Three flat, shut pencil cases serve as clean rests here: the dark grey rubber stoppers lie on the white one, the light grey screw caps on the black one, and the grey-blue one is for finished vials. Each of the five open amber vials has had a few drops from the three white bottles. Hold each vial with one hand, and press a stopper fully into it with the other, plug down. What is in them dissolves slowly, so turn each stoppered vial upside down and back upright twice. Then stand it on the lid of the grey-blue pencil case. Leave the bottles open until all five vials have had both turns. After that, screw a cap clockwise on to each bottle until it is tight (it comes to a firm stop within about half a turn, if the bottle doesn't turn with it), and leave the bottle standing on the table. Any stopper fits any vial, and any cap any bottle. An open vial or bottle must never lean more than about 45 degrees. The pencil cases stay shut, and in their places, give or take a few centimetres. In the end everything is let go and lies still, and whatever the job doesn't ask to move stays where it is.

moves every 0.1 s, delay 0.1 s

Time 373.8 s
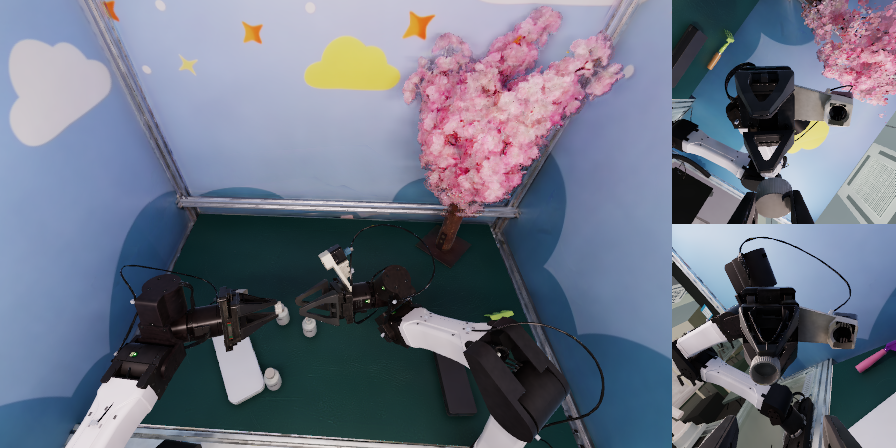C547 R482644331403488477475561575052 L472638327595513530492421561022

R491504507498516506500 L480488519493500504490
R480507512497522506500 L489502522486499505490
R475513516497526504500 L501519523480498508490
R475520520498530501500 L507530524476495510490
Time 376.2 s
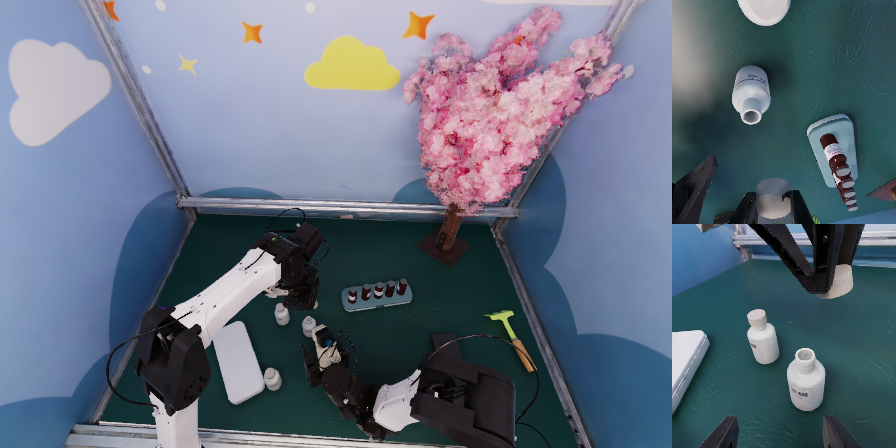C547 R487698335454529584589507546052 L486685352518598508517489598022

R508512505504505494500 L484521493495498514490
R504510505503503497500 L486520493495498512490
R502507505503503499500 L487521493494499511490
R500503506503503501500 L489523492494499510490
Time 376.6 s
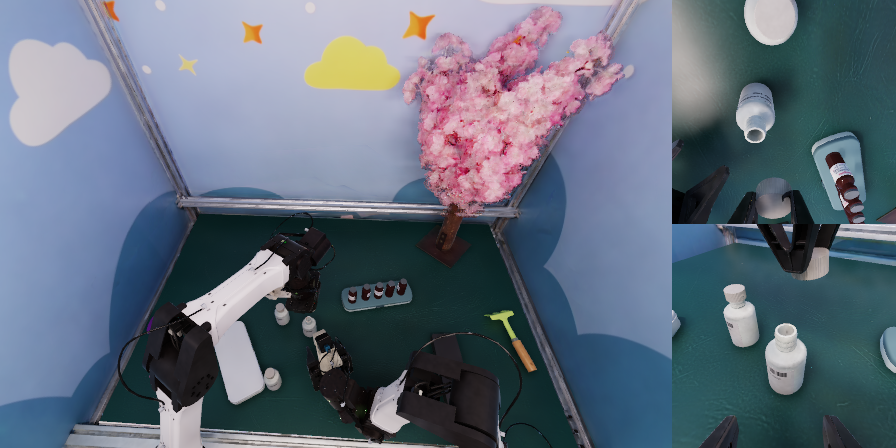C547 R489703335458532585590500544052 L485687353512599509517489598022

R499501506503502501500 L489523491494499509490
R498500507503502502500 L490523491495499509490
R497498506503502502500 L490522491495499509490
R497495506503502503500 L490519492495499508490
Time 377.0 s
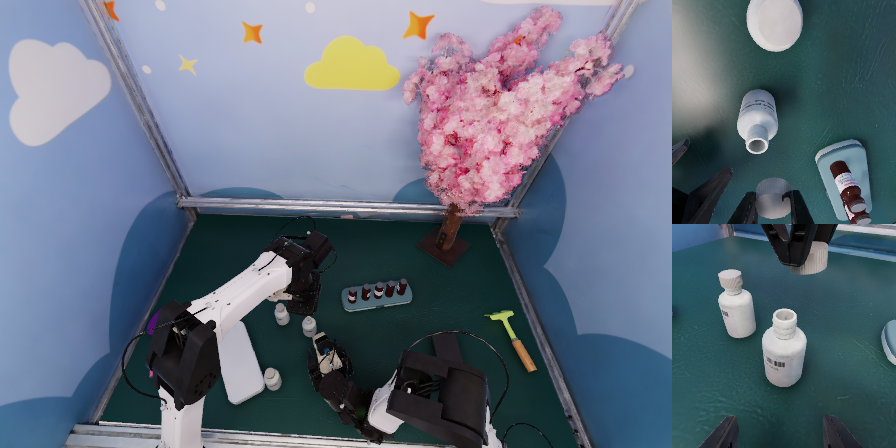C547 R489707336459532585590498544052 L484690352510599508517490598022

R497492506503502503500 L490517493495499508490
R498491506502502503500 L489516493495499508490
R498492505502502503500 L489516492495499508490
R499493505502502503500 L490515492495499507490
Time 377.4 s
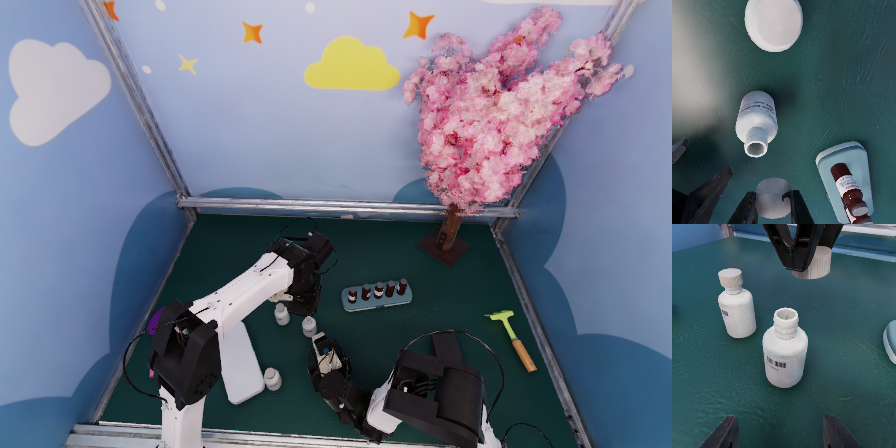C547 R489707336459531586590498544052 L484690353509599508517490598022

R499494504502502503500 L490515492494499507490
R499496503 L491513492495499506490
R500498501 L492508492496499505490
L495502494497499503490
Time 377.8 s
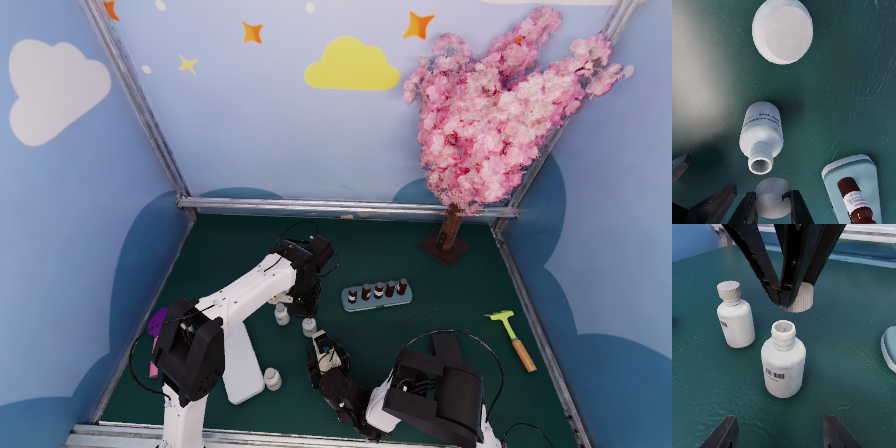C547 R488705337460529587591500542052 L483694352505600506517494598022

L497499496
L499499498
hold
L501499501
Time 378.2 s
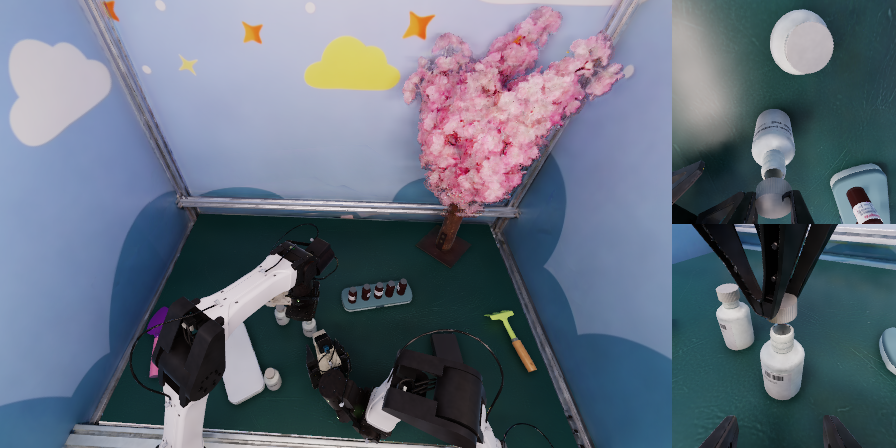C547 R488705337460528587591500542052 L481694350502600503516496599022

L501499502
L501499502
L501498502
L501498502
L501498502
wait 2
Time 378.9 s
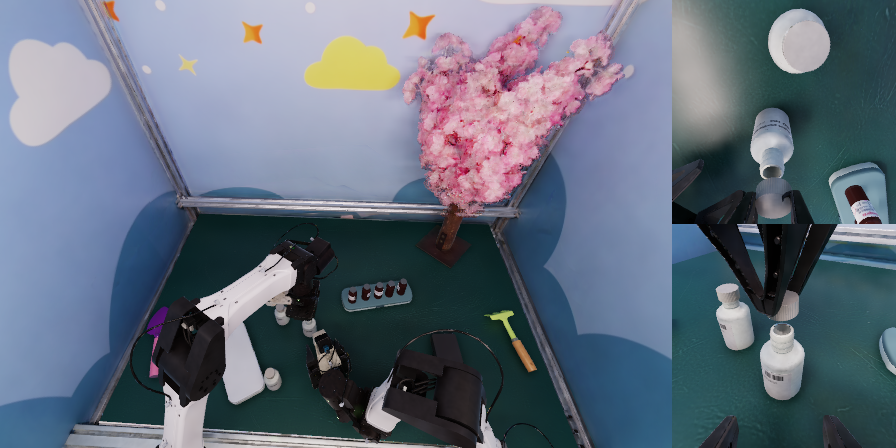C547 R488705337460528587591500542052 L482694351503600504516496599022

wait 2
L500502500
L500503499
L500505499499501500490
L500507499499500501490
L500510499498500501490
L500511499498500501490
L500510500498500501490
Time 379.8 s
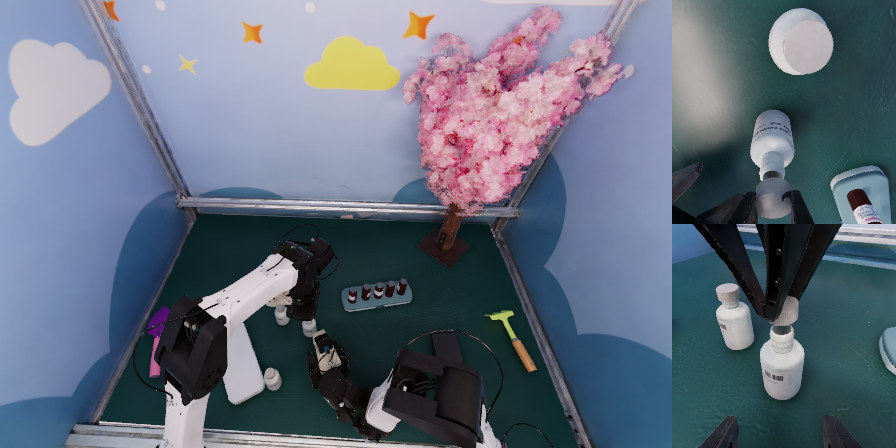C547 R488705337460528587591500542052 L482696351502600502516497599022

L500508500
L500507500499500501490
L500507500
L500508500499500501490
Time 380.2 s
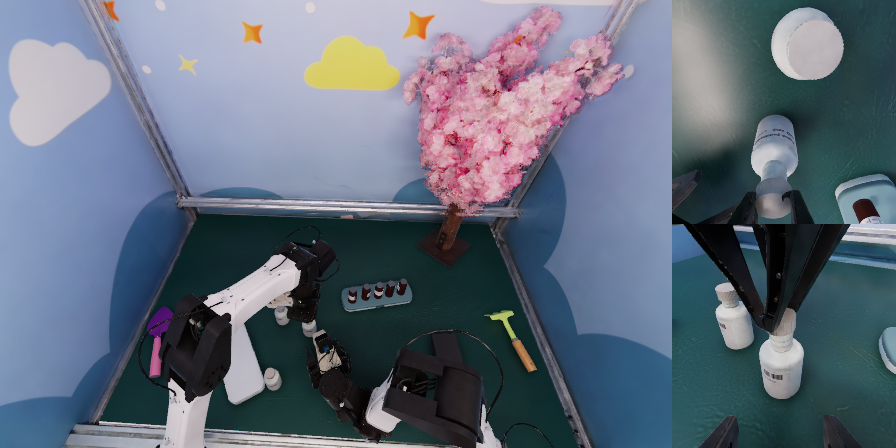C547 R488705337460529587591500542052 L481698350500600501516499599022

L500509500498500501490
L500508500
L500505501
L500504500
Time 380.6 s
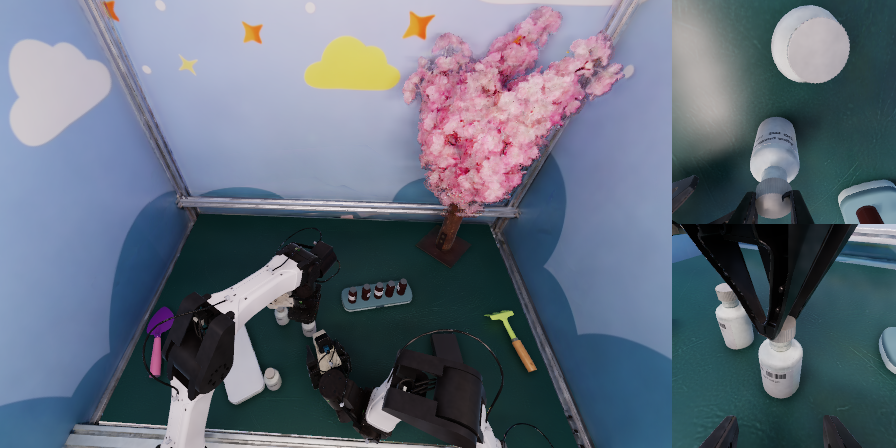C547 R488705337460529587591500542052 L482699350500600499516501599022

L500502500
hold
hold
R496504506 L500501496496501499490
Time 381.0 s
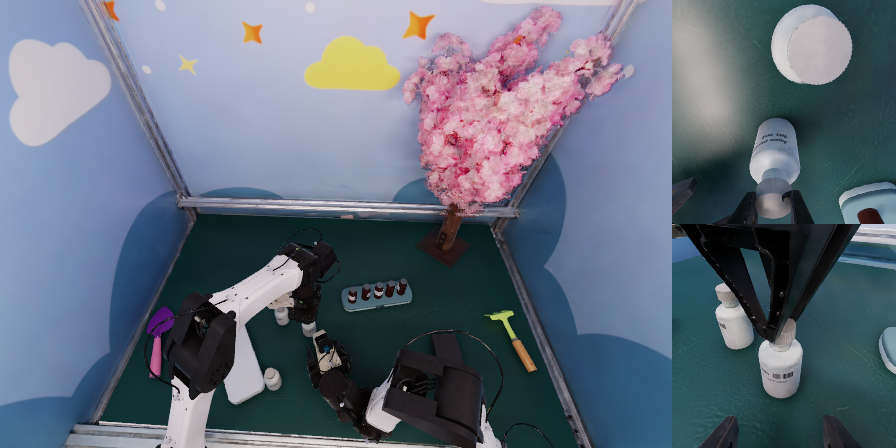C547 R488705337460529587591500542052 L482700350499600499516501599022

R493506512 L499500493492502497490
R489508517 L498499495489502496490
R486504519 L496499497488502495490
R484502519501498503500 L494498499487502494490
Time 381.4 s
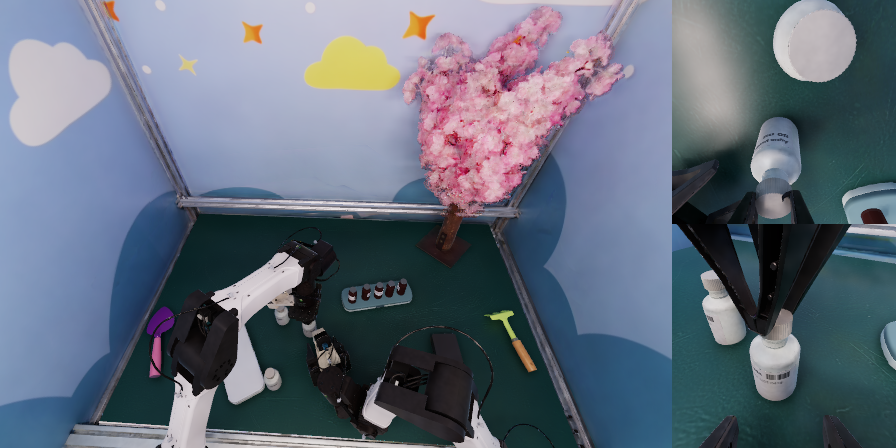C547 R488709340462530587591498540052 L482700350501600494517506598022

R483501518501498503500 L494498499487502494490
R483501517501498503500 L495498498487502494490
R484499516501498503500 L495498497487502495490
R488498510501498503500 L496499494489502496490
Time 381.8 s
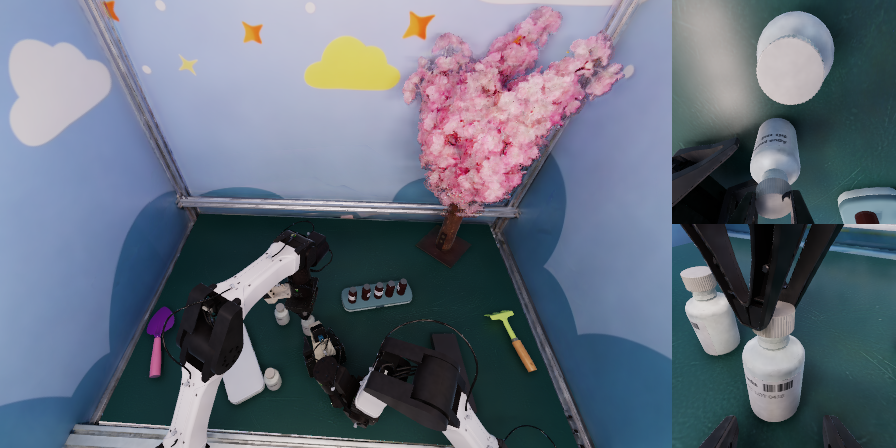C547 R485712347462531587592498540052 L480699353507598483517516597022

R489498509501498502500 L496499495490502496490
R489498509501498502500 L496499496491501497490
R488498510501498502500 L496499499492501497490
R491497508501498502500 L497499498493501497490
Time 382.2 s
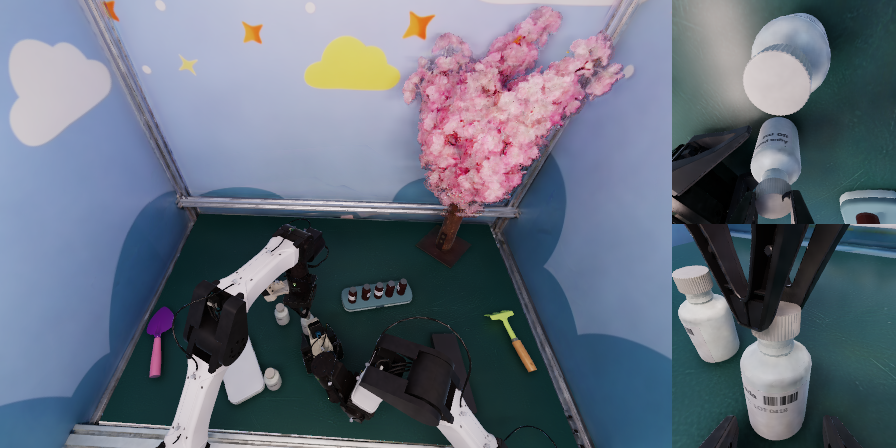C547 R484713349462531587591499541052 L480699354509597477518521596022

R492498507 L497500497495501498490
R491499508 L498501498496500498490
R490499509 L498501501496500498490
R490499509 L497501502496500498490
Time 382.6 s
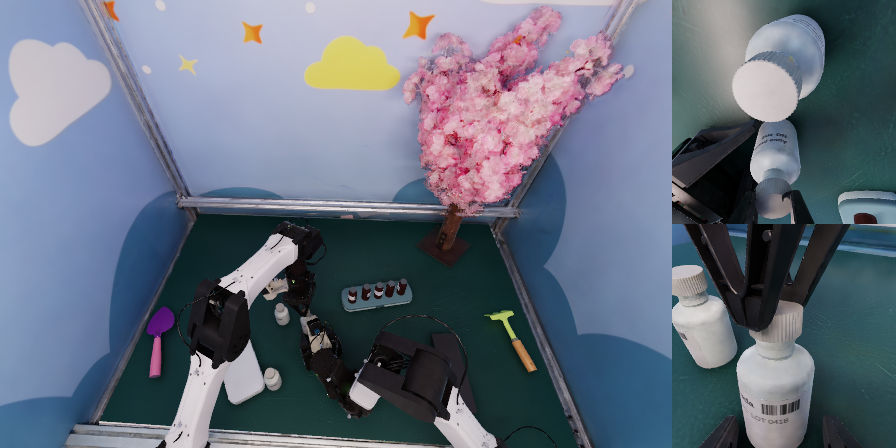C547 R483714351461531587591499541052 L480699355510596474518524595022

R492497506 L497501500497500498490
R493496504 L497501497497500499490
R494495503 L498501496
R494495503 L499501496
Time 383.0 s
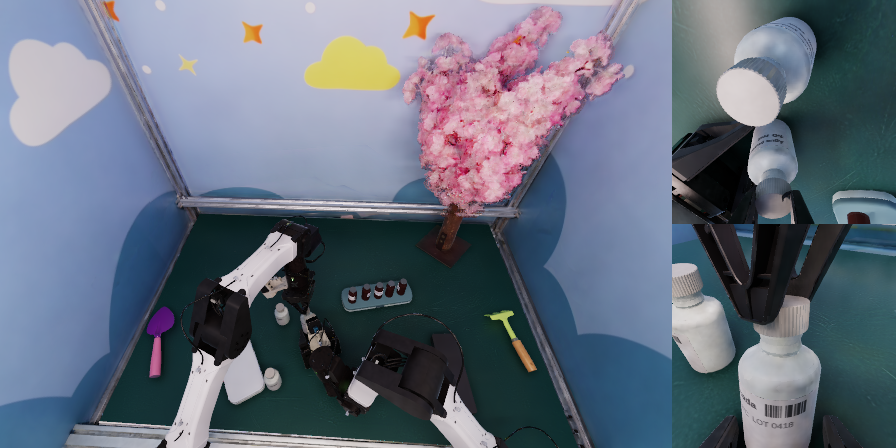C547 R482714352461531587591499541052 L479699357512596474518524595022

R494495503 L499501496
R495496503 L499501496
R497498502 L498501497
L499501497
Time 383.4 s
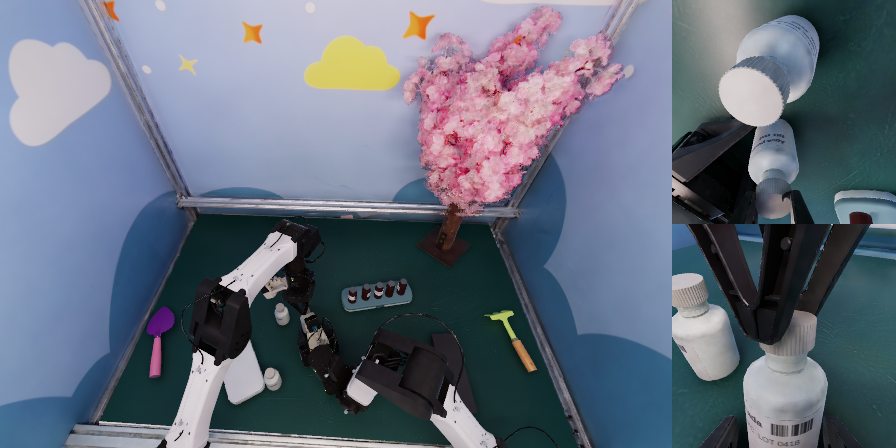C547 R481713353460530587591500542052 L479699356512595472518525595022

L499501498
L499501498
hold
hold
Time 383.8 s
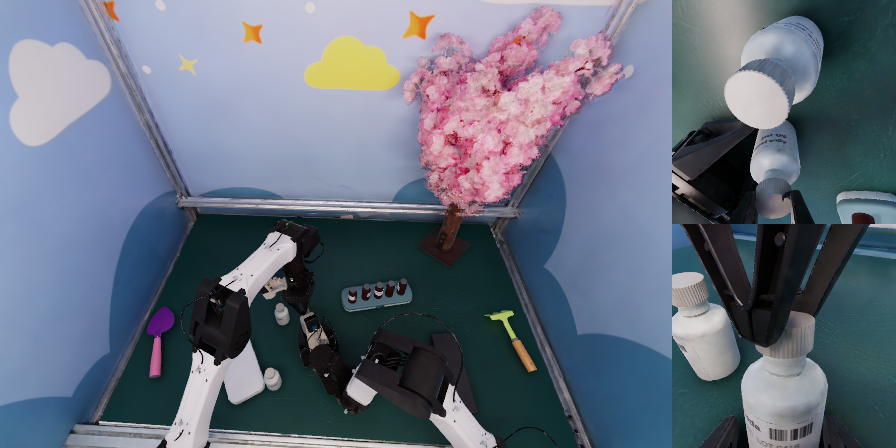C547 R481713353460530587591500542052 L479699356512595471518526595022

hold
hold
hold
hold
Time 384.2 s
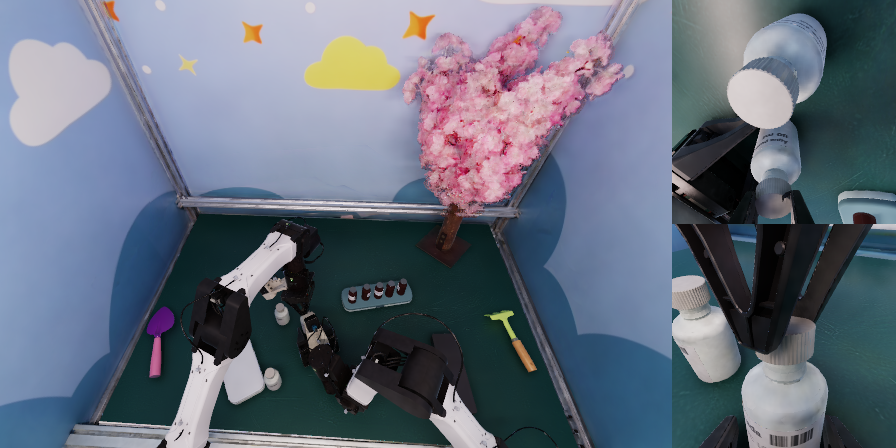C547 R481713353460529587591500542052 L479699355513595471518527595022

hold
hold
R500500500500500500460
R500500500500500500460
R500500500500500500463
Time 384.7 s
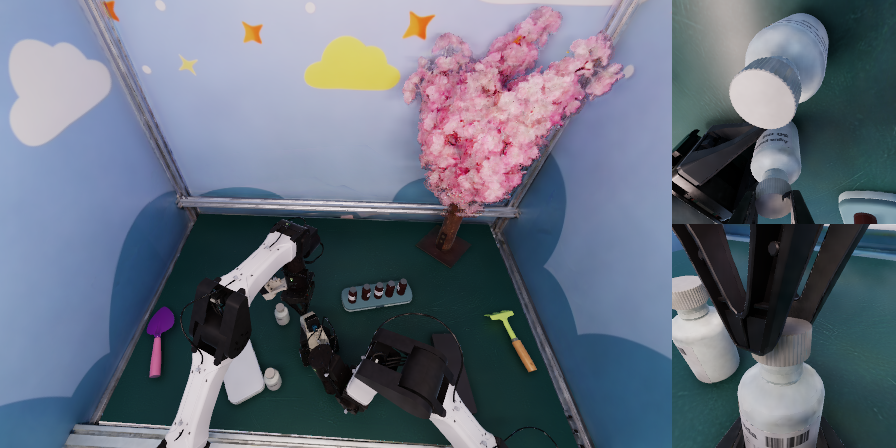C547 R481713353460529587591500542037 L479699355513595470518527595022

R500500499500500500464
R500500499500500500464
L500502501
L501504500
L501504500504521494490
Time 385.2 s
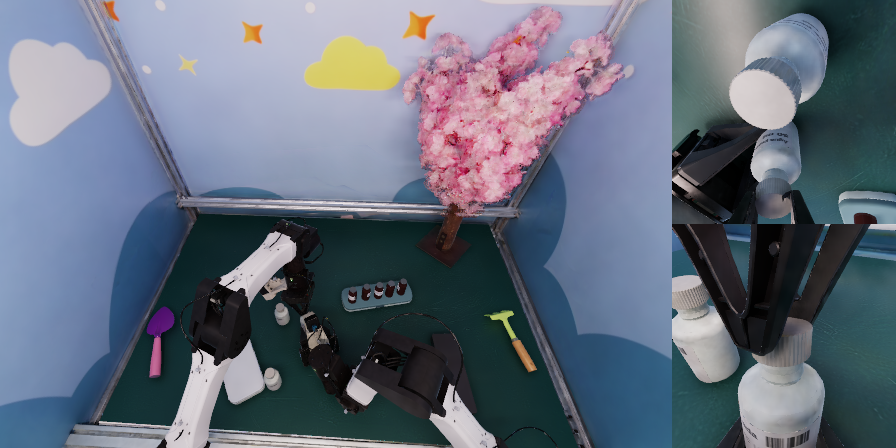C547 R481713353460529587591500542037 L479699355513595471518527595022

L500503500506541488490
L500504501508558484490
L500504500509567481490
L501503500510572479490
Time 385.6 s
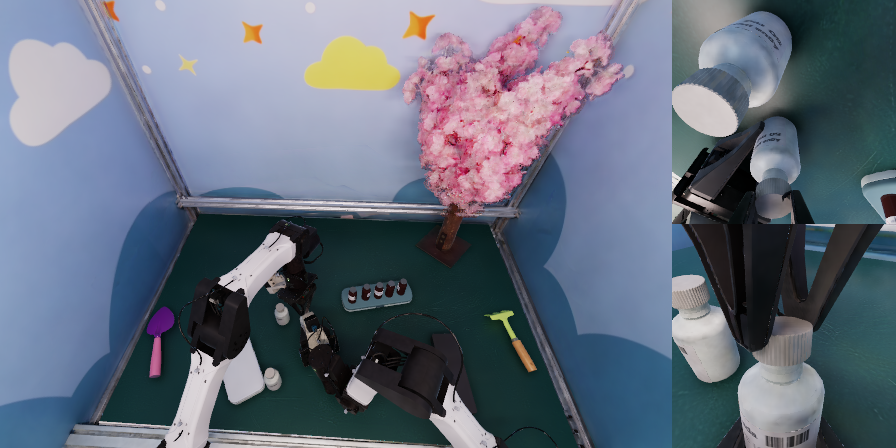C547 R481713353460529587591499542037 L479699355513595471551518584022

L501503500510574479490
L501503499510577478490
L501503499510578478490
L500503498510579478490
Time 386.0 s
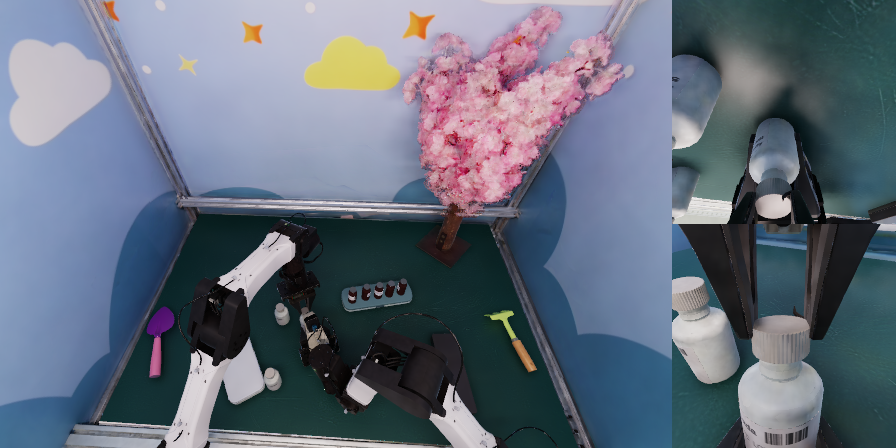C547 R481713353460529587591500542037 L480699356514595472593497536022

L500503498510580478490
R498500499 L498503498508565483490
R498500499 L497503497505547489490
R498500499 L497503497503532493490
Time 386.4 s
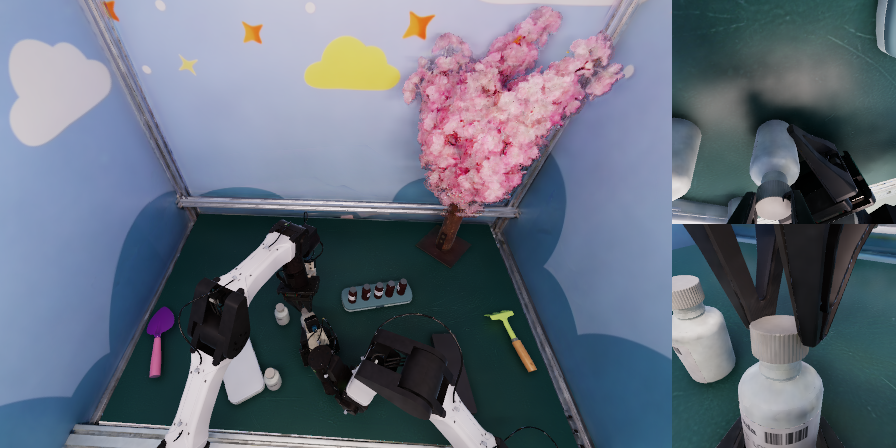C547 R481713353462529588591498540037 L480700356515595471596479482022

R498500499 L497503497501523496490
R498500499 L497503497501518498490
L497503496500516498490
L497503496500516499490
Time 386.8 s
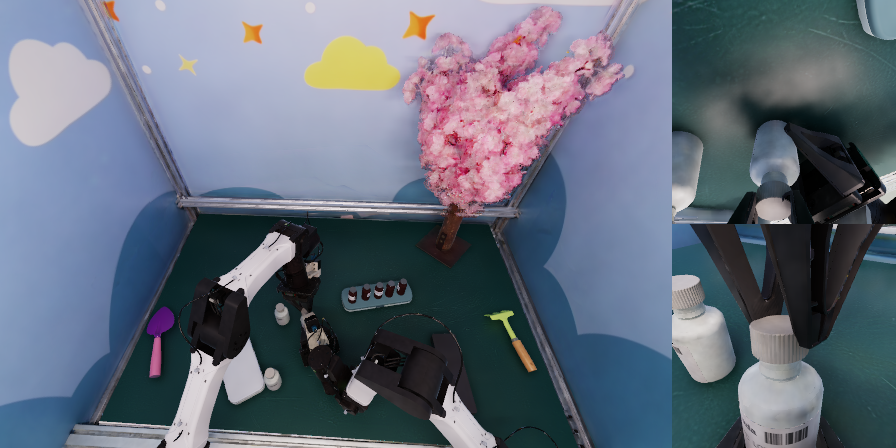C547 R481713353462529588591498540037 L480700356515595471593476472022

L497503497500515499490
L497502497500513499490
L497502497500511500490
L497502497500509500490
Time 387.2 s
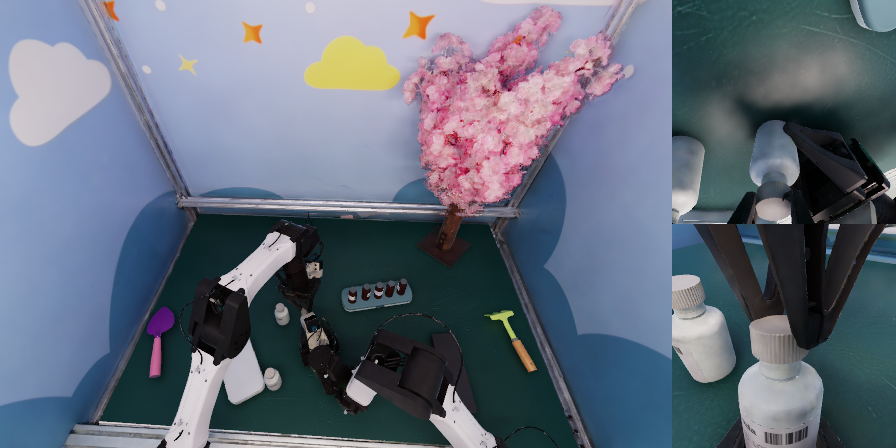C547 R481713353462529588591498541037 L480700356515594471590475465022

L497502497500507500490
L497502497499506501490
L497502497499504501490
L498502498499503501490
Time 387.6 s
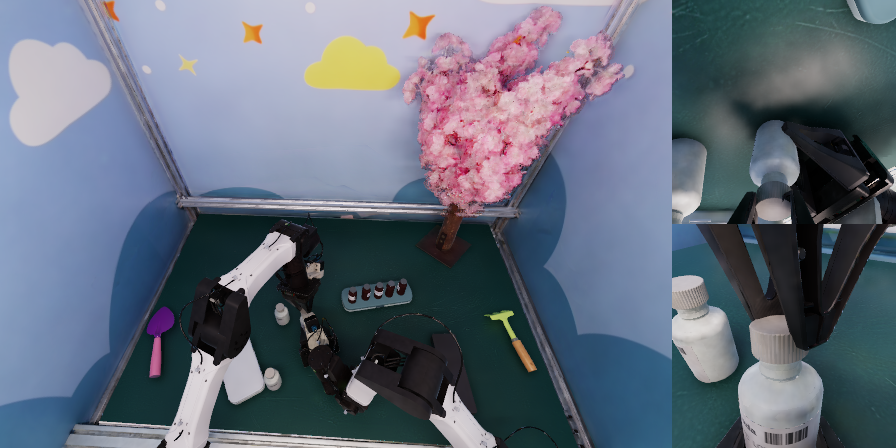C547 R481713353461529587591499541037 L480700356515594471589475462022

L498502498499503501490
L498502498
L498502498
L498502498
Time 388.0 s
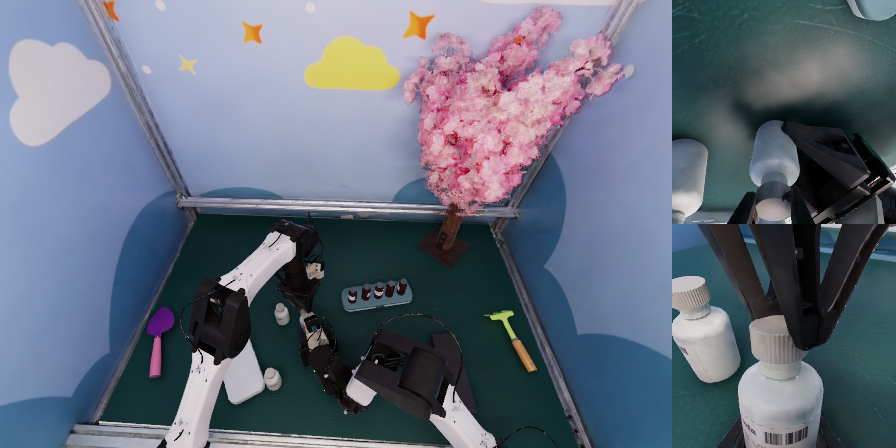C547 R481713353460529587591499542037 L480700356514594470588474460022

L499501498
L499501499500501501490
L499501499503524494490
L499501499507546488490
L499501499506541489490
R502500501 L499501499504528493490
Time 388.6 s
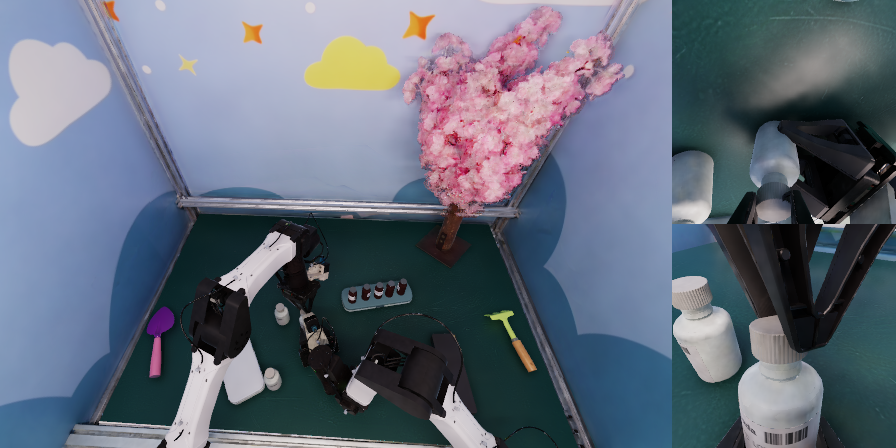C547 R480713352460529587591500542037 L480700356514594470576470442022

R502500501 L499501499502514497490
R502501501 L499501499501507499490
R502500501 L498501499500503500490
R502500501
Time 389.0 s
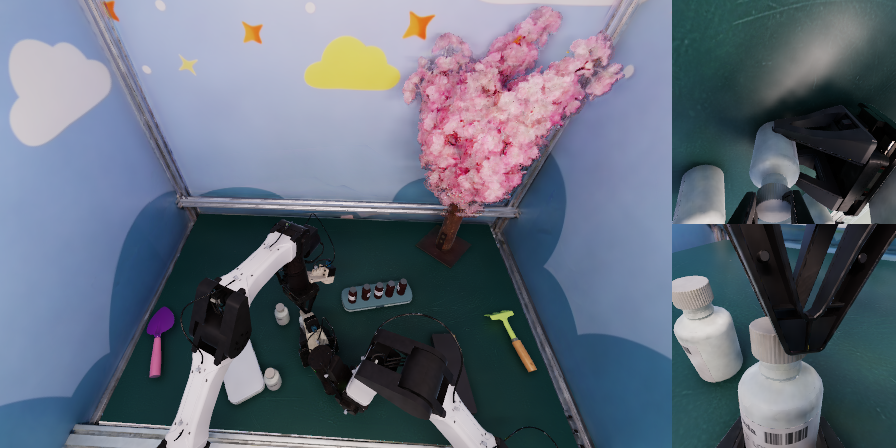C547 R480713352460529587591500542037 L480700356514594470562468428022

R502500501
R502500501
R502500501
R502500501
R502500501
R502500501
R502500501
R502500501500501500518
R502500501500501500518
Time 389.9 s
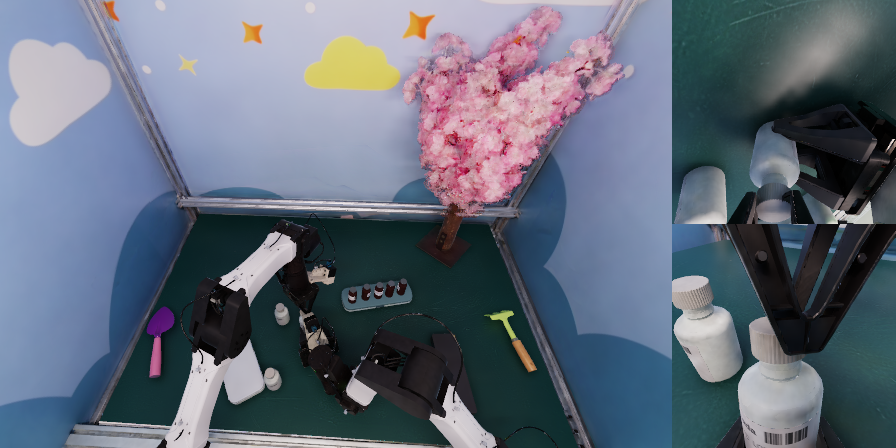C547 R480713352459529587591500543038 L480700355513594470561468427022

R502500501500501500516
R499498500 L502501502500494501490
R499497500 L503501503500491501490
R499497500 L503501503500491501490
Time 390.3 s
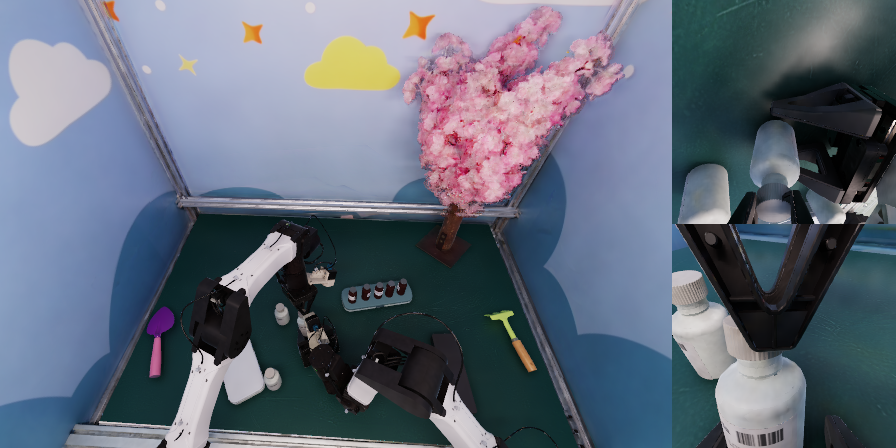C547 R481714352459530586590501543054 L479700355511594469555468423022

R504490491 L503497504501491501490
R509483482 L503493505503492500490
R517475475 L504494507505492501490
R520468473502503501500 L503494511508493503490
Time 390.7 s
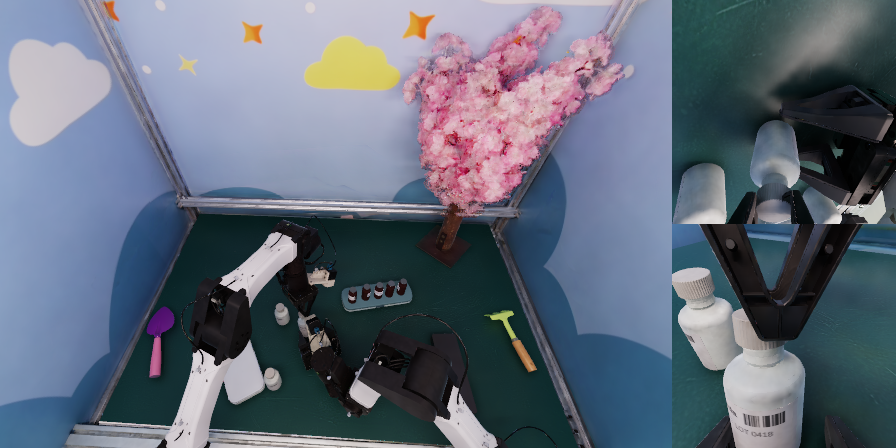C547 R483712349459531586590500543054 L479700354511594468558468425022

R515472479502503501500 L503495513509493503490
R518474492502504502500 L505494512512494504490
R525477503501506502500 L506493510514494504490
R524483506500506502500 L506493511513494503490
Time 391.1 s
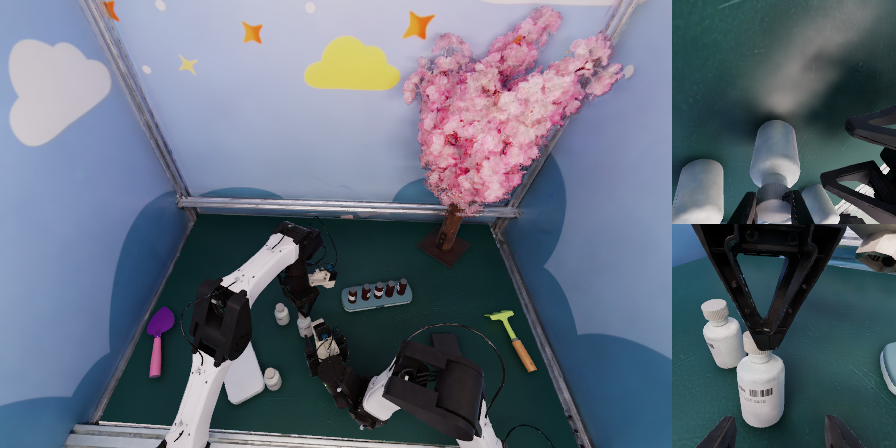C547 R488703343461528588591500541054 L479700353507595471560472425022

R525483515501507503500 L507493513513494502490
R525486522501508503500 L508493513513494501490
R530487526500509503500 L508493512514494501490
R520489518500506502500 L508493514513494500490
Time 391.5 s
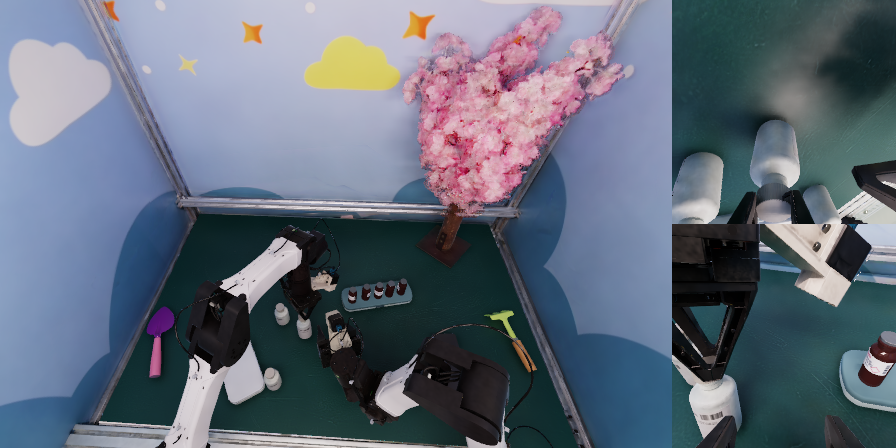C547 R499697350470527592595502531054 L479700352501597477561481423022

R520487516501504503500 L508493514513494500490
R522488517501504503500 L509492513513494499490
R528487521501505503500 L509492512514494500490
R520487517501504503500 L509492514513493499490
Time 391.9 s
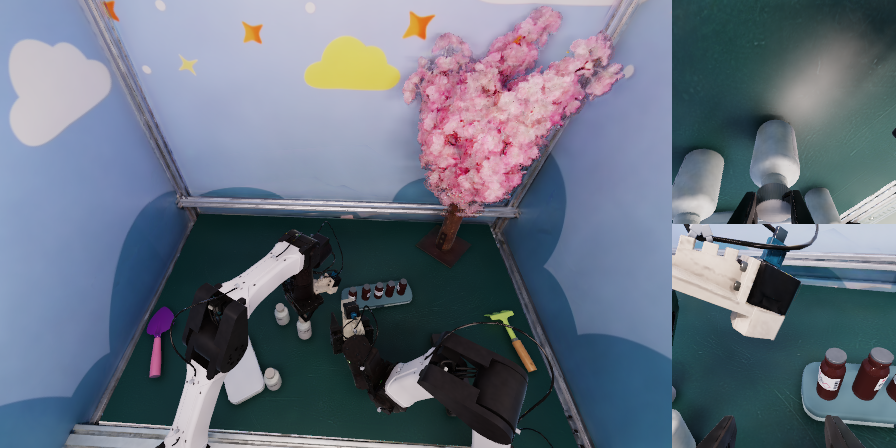C547 R509693356478525594598504522054 L480700351498598482561487422022

R519486514501503503500 L509492513512494499490
R521488513501503502500 L510492511512494498490
R528487516501504502500 L511492509512494498490
R521490513501503502500 L510491511511494497490
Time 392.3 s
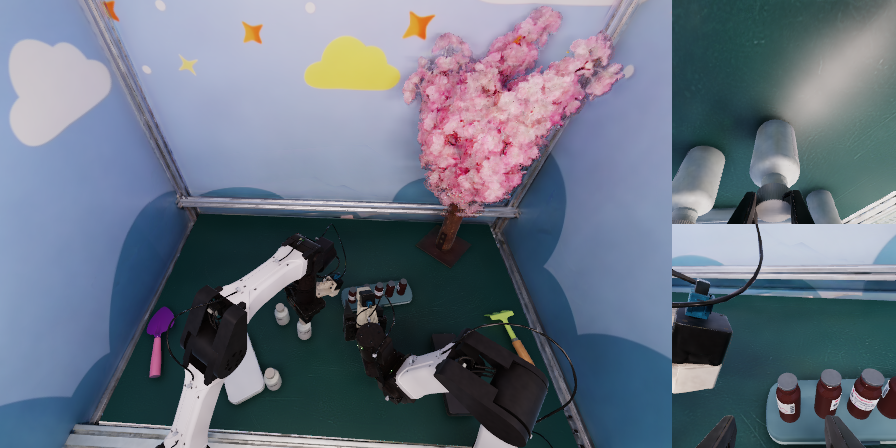C547 R517689361484523596599506515054 L480700350494599486561492421022

R521489511502502502500 L510491510510494497490
R523489511502503502500 L511491509509495496490
R530486513502504502500 L511491507509495495490
R522487511502503502500 L511491507508495495490
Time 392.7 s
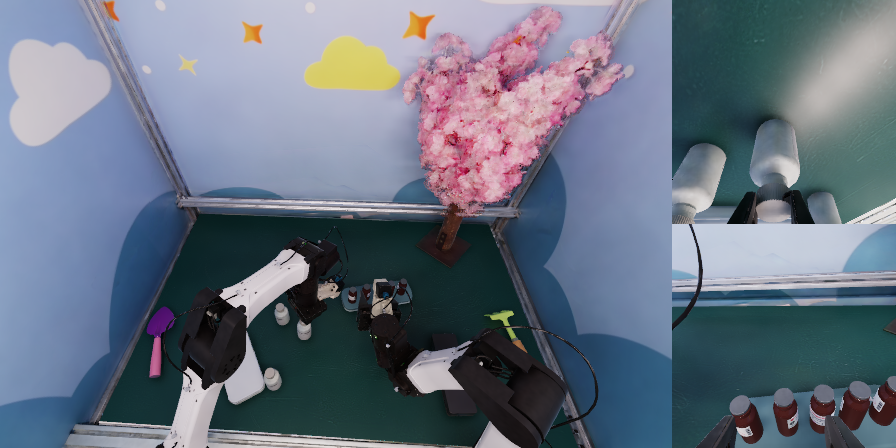C547 R527686365491521597599508507054 L480700349492599490560497420022

R521487508502502501500 L511492508507494495490
R524490507502503501500 L510492509506494494490
R531488509502504501500 L510492509506494494490
R524490508502503501500 L510492509506494494490
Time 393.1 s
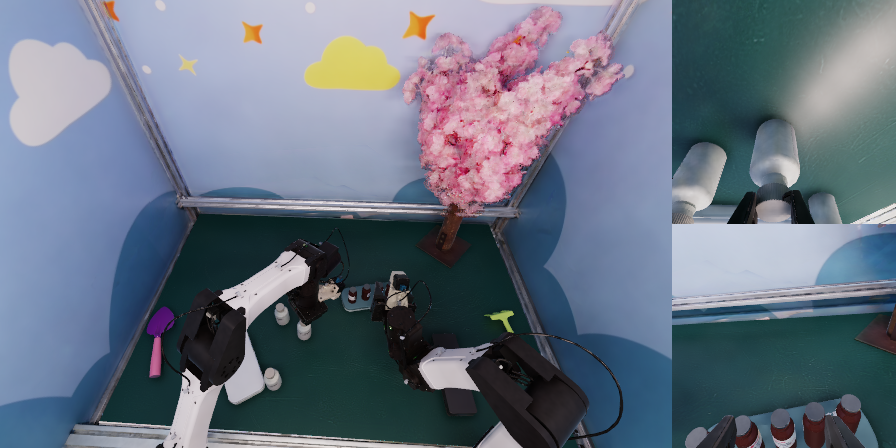C547 R540681369500518598599511498054 L480700349491599491560499420022

R523489506502502500500 L510493509506494494490
R525489504502503500500 L510493509506494493490
R530488504503504500500 L510494509506494493490
R524489504503503500500 L510494509506494494490
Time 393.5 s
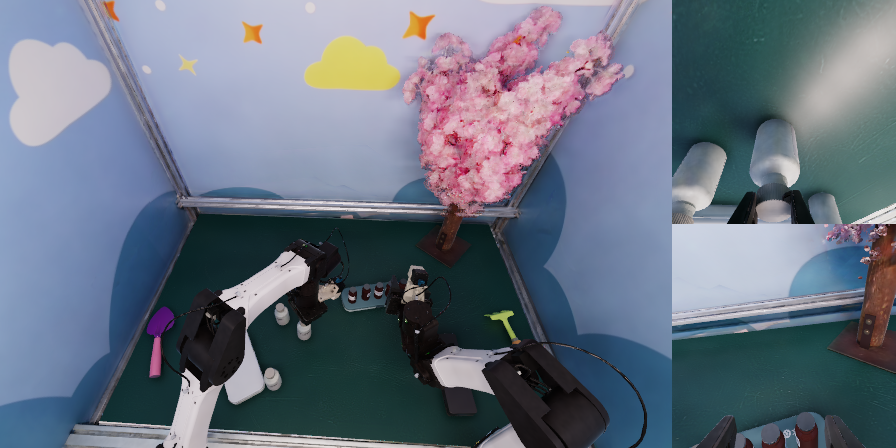C547 R551677371508516598599513489054 L480700349491599492560499420022

R519491503502501500500 L511494509506494494490
R515492502502500500500 L511495509505494494490
R515491501502501500500 L511495509505494494490
R512493501 L511496509505494494490
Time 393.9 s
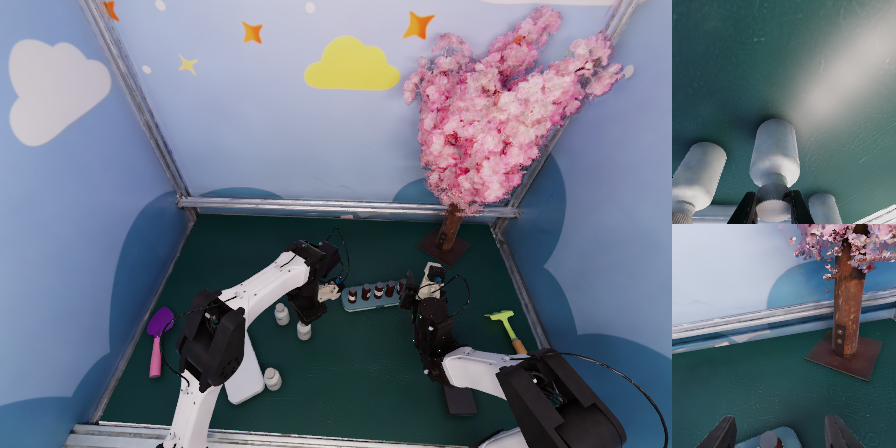C547 R558675371513514598598514485054 L480700349491599492560499420022

R509495500501500499500 L511496509505494494490
R507497500 L511496509505494494490
R505498500501499499500 L511496509505494494490
R504497501 L511496509505494494490
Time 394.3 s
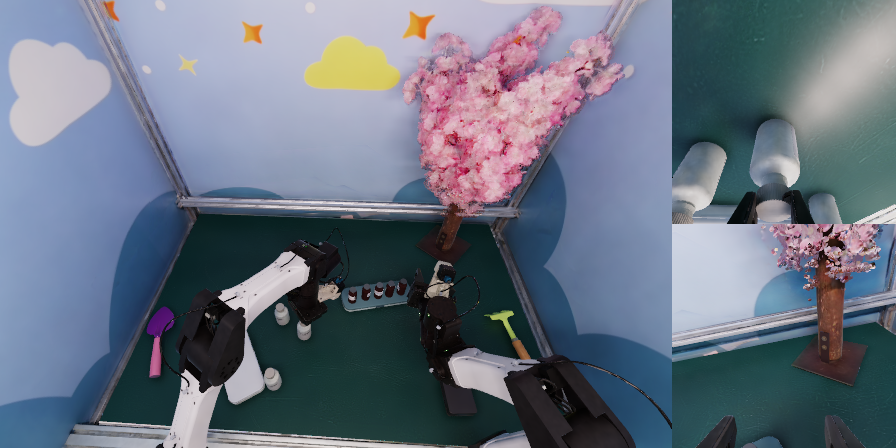C547 R563673371517513598597514481054 L480700349491599492560499420022

R503496501 L510497509505495494490
R501496501 L510497509505496494490
R498497500501497499500 L510498509505496494490
R495499500500497499500 L511500509505496494490
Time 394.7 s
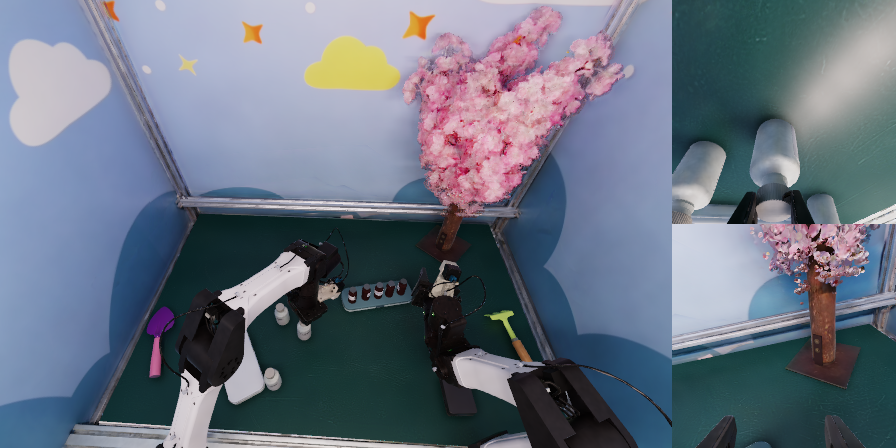C547 R566673371519512597597515479054 L480700349491599492561499421022

R494499500500497499500 L511500509505496494490
R494499500500497499500 L510500509505496494490
R495498501501497499500 L510500509505496494490
R496498501 L510500509504496494490
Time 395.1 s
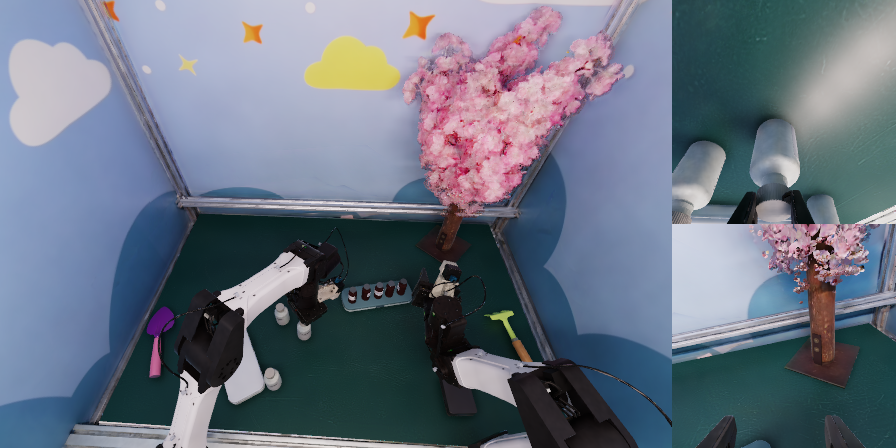C547 R566673371518513597597514480054 L480700349491599492561499421022

R496498501 L511500509504496494490
R497498500 L511500509504497494490
R499498500 L511500509504497494490
L510500509504496494490
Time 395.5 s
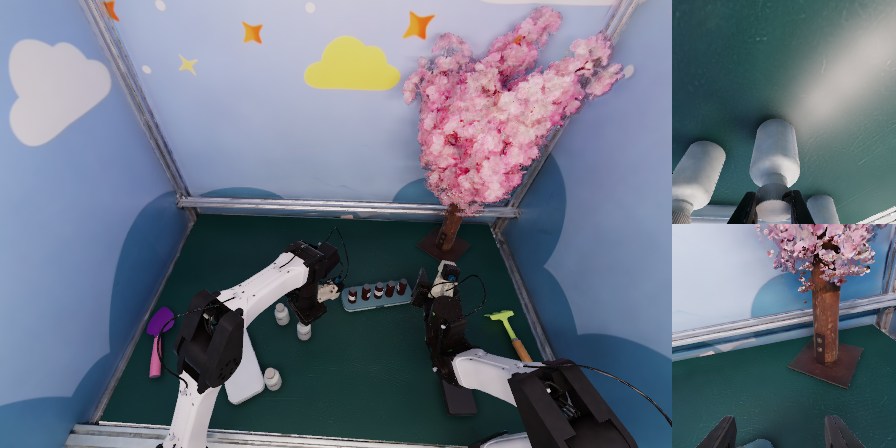C547 R565673371517513598597513481054 L480700349491599492562499421022

L510500509504496494490
L510500509504497494490
L511500508504497494490
L511500508504497494490
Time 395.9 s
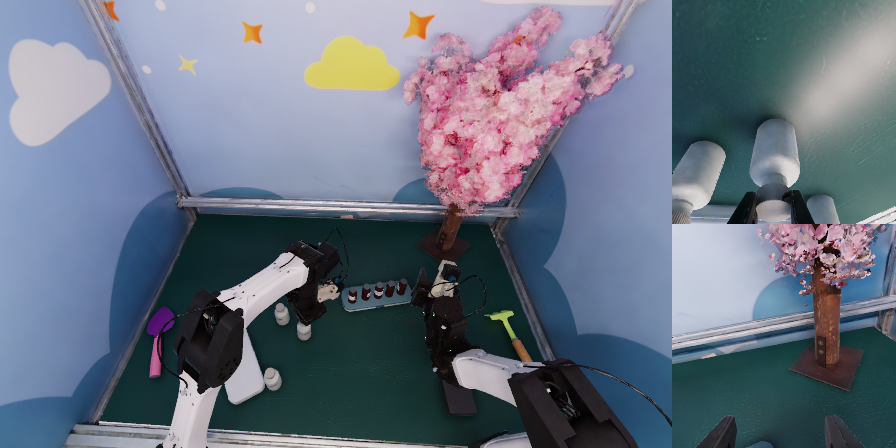C547 R565672371517511598597514482054 L480700349491599492562499421022

L511500508504497494490
L510500509504496495521
L510500509504496495521
L510499509504497494518
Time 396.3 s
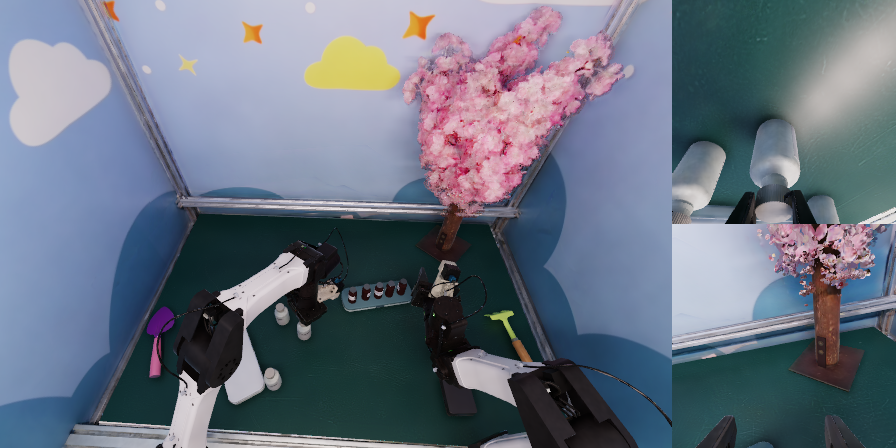C547 R565672371517511598597514482054 L480701349491599493562500421032

L511493508504497493500
L511489507504497493500
L509489505503498495500
L507474503502499496500
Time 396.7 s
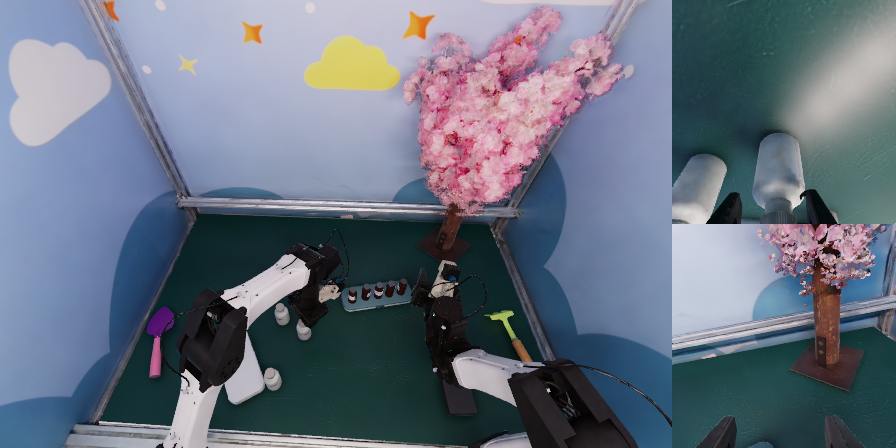C547 R565672371517511598597514482054 L481703350492600494563500422042

L505459503502499496500
L499454507503498496500
L491457507502497497500
L481475513504494497500
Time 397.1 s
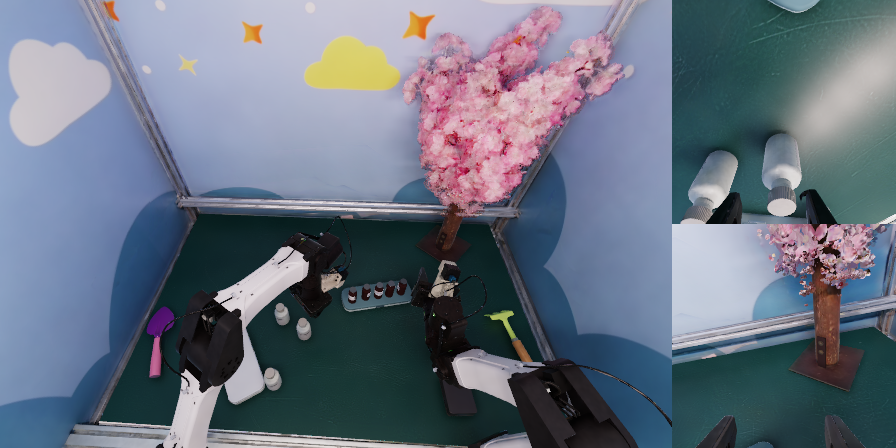C547 R565672371517511598597514482054 L484693355498600500564501424042

L474489523507491496500
L475498523508491496500
L476503528511491494500
L478504531514492493500
